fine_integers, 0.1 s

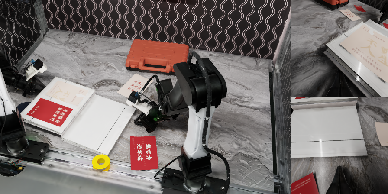R 214 -64 20, 10 73 -68, 98 -17 -4, 0. L 292 344 24, 33 -76 -57, -84 -51 20, 0. Camera -569 -286 938, 70 17 -70, 23 -97 0
21411,-6393,1951,-19039,-15709,-7887,0,29242,34380,2389,21053,-10437,9439,0

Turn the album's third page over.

21523,-6041,1867,-18679,-15725,-8381,0,29239,34378,2391,21050,-10431,9433,0
